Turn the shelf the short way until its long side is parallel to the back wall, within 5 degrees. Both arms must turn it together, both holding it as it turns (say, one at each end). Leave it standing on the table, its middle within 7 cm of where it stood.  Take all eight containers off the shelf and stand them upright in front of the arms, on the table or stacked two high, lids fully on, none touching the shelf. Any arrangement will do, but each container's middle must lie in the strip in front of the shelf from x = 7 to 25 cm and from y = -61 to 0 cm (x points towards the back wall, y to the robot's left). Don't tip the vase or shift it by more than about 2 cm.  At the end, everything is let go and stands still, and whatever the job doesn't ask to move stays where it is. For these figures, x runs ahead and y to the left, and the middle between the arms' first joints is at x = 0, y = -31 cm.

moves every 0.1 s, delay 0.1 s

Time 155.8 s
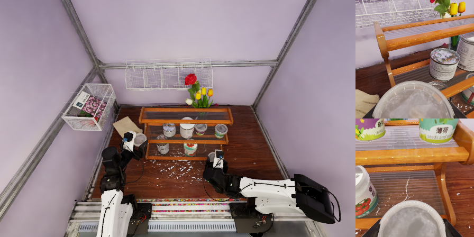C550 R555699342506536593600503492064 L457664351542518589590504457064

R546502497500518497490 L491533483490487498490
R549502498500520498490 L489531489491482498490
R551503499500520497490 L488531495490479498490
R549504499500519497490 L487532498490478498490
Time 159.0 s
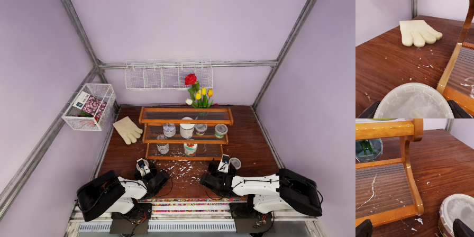C550 R566706339527534590596499471092 L449714339452526584587500550080

R453498507501486502500
R451497507500485503500 L505494499
R446498507500483504500 L508486496
R439500507499481504500 L511479495
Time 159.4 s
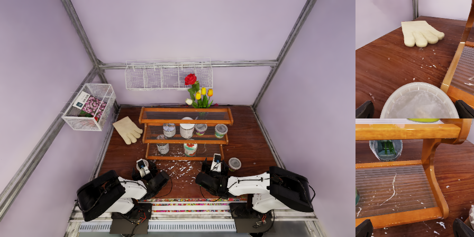C550 R555707342518531593598497482092 L449714338452526584587503549090

R447499505499483504500 L505483494500500499500
R446497505499483505500 L505481495499502502500
R444496505499482505500 L510475497499504503500
R440498506499481504500 L520465502501506501500
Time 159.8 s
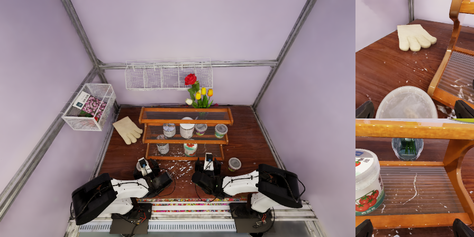C550 R544708344507531595600497493092 L453708338454526585588501547090

R444498504500482504500 L525465510502508501500
R450496502500483505500 L524469515501510503500
R455495501500484505500 L526472520501513504500
R464494499499487505500 L532471525501515503500
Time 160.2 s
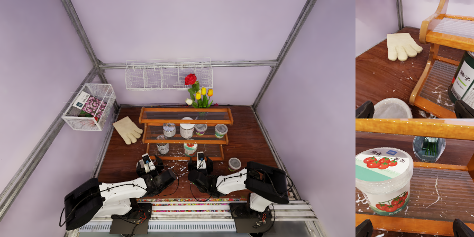C550 R534709347497531595600496504092 L461697340462523589592499540090

R471495498499490505500 L536473528501516503500
R477495497499492504500 L540472529501518502500
R480497497499493504500 L542470530502519501500
R481497497499493504500 L544467531503520499500
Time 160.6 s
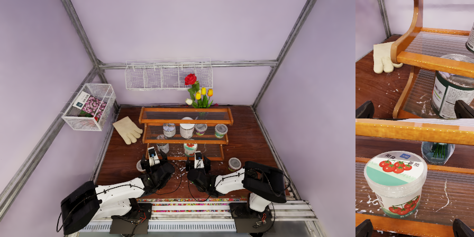C550 R530708347493530595600497508092 L467692346469521593595503531090

R481498497499493504500 L545463532504520497500
R484498497499494503500 L536469524504516496500
R489498498499496502500 L533471521504515496500
R495499499 L531475518504515497500
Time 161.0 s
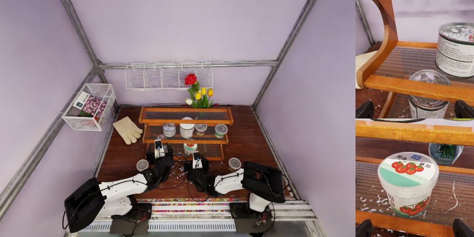C550 R526708347487531594599500513092 L477685354482520596598505517090

L530475519504514497500
L528475517504513496500
L525476515504512496500
L522478513504511495500
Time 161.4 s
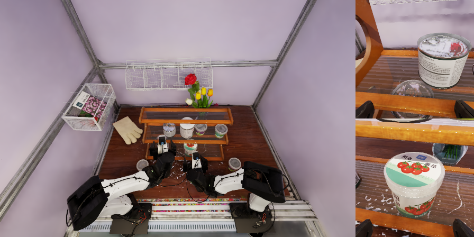C550 R525708347486531594599500515092 L483681358490520598599506509090

L519480511504510496500
L518482510504509496500
L518481510504508496500
L518480510504508495500
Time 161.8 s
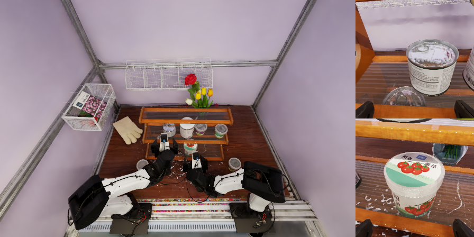C550 R525708347486531594599500515092 L485679360495520598600506504090

L517479510504508495500
L514481508504507495500
L512484507504506495500
L511486506504506495500
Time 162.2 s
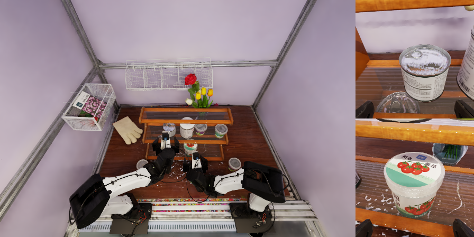C550 R525708347486531594599500515092 L487678362498519598600505501090

L510486505504505495500
L510485505504505495500
L509486504503505496500
L508487504503504496500
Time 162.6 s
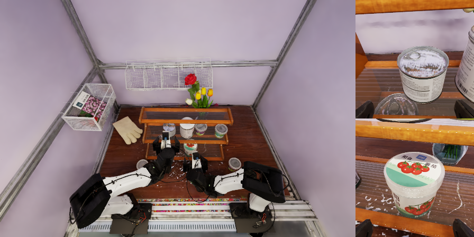C550 R525708347486531594599500515092 L488677362499518598600504500090

L506490503502503497500
L503494501
L501498500
hold
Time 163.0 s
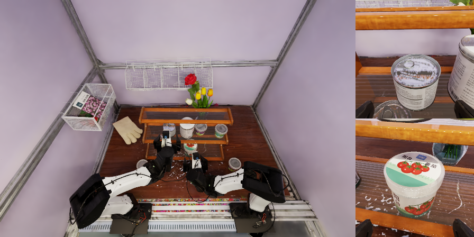C550 R525708347486531594599500515092 L490674363503517599600501497090

hold
hold
R496497511 L501497510
R492495523 L502494520
R488495532 L504495528
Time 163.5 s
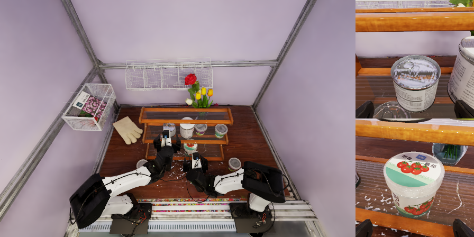C550 R525707347486531594599500514092 L490673364503516599600501497090

R486500536 L506499530
R485505533499497499500 L506503528
R485505529499496499500 L506503526
R486503521499495500500 L505502518
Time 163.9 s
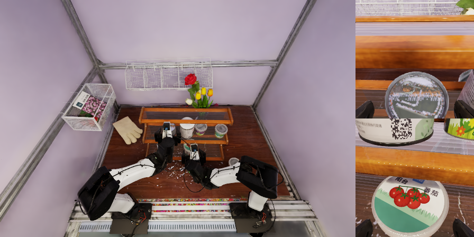C550 R524706357490531595599500511092 L490672373501517599600501499090

R489504518499495501500 L504503514
R491506517499495501500 L503504512
R492508517500496501500 L502506513
R491506513500496501500 L502505509
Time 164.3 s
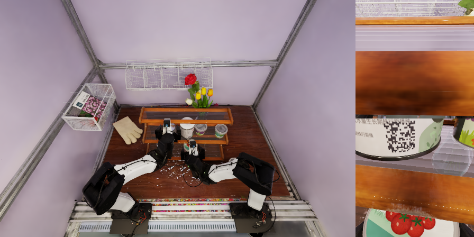C550 R523706364489531594599499512092 L491673379502517599600501498090

R491504508500496502500 L503503505
R490501505500496502500 L503501502
R492501504500497502500 L502501502
R492502504500497502500 L502502501
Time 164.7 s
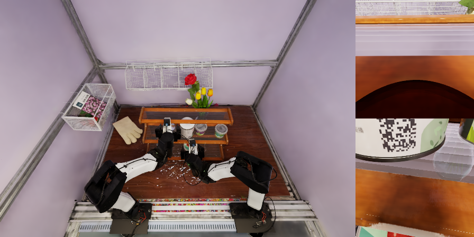C550 R523707365488531594599499513092 L491673380502517599600501497090

R493502504500498502500 L502503501
R494502504 L502503501
R496502502500499501481 L501502501500500501474
R498501501500499500481 L501500500500500500474
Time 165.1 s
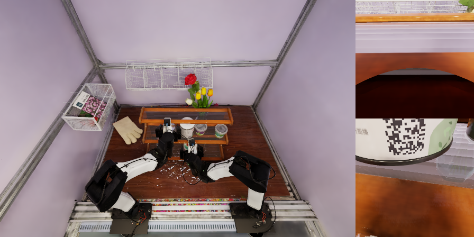C550 R522707366487531594599500514092 L491674381503517599600501497090

R498493498500499500489 L500491499501500500485
R499485497500499500491 L500483498501500500493
R499485497500499500491 L500484498501500500493
R500486498500500500491 L500485497501500499493
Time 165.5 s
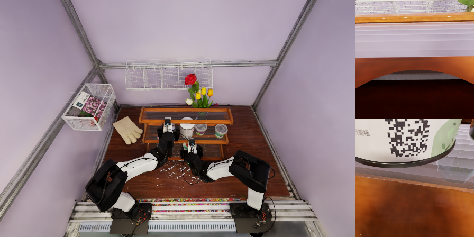C550 R521707367487531594599500514083 L491674381503517598600502497072

R501486498 L499489496
R501486498 L498491496
R501486498 L498489497
R501486498 L499489497
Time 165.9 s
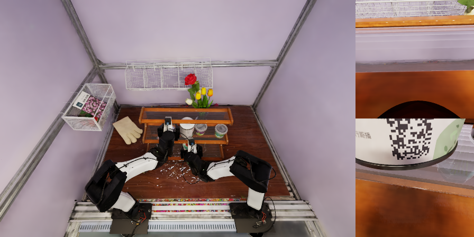C550 R521707367487533594599498515083 L491673381503518598600503497072

R501487498 L499490497
R500491499 L499493498
R500496500 L499498499
R500499500
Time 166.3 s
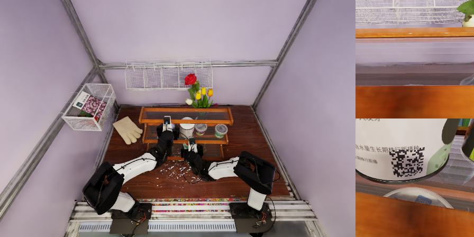C550 R522704366486532594599499515083 L491670381503516599600501497072

hold
hold
hold
hold
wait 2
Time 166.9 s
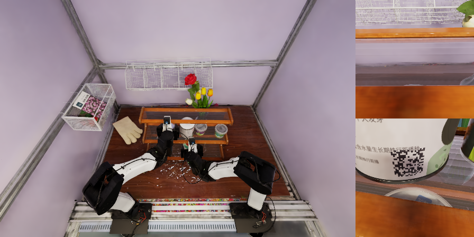C550 R522704366487532594599499514083 L491670381503516599600501497072

hold
hold
R501498489
R503497478
R506495465
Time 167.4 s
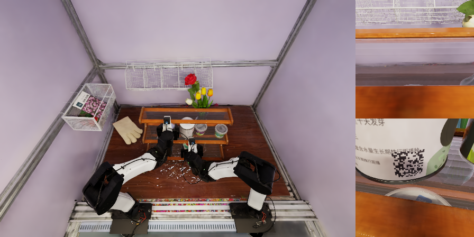C550 R522704366487531594599499514083 L491670381503516599600501497072

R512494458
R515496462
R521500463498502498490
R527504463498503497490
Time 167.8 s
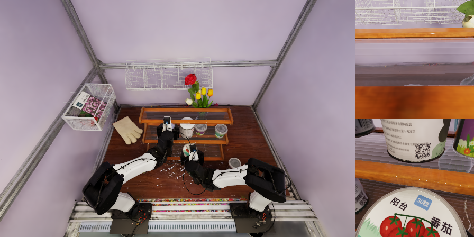C550 R520699352483529594598502517083 L491670381503516599600501497072

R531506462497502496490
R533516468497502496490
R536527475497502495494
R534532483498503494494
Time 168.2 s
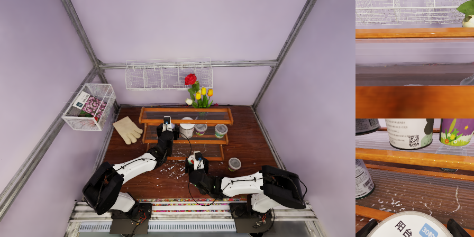C550 R525698342481529594598505519079 L491670381503516599600501497072

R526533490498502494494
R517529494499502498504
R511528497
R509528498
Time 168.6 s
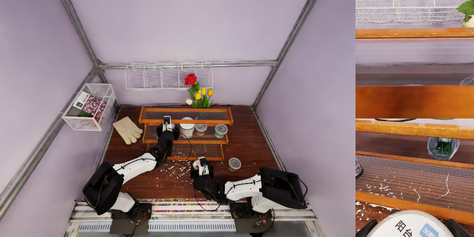C550 R533707337483532593598501518079 L491670381503516599600501497072

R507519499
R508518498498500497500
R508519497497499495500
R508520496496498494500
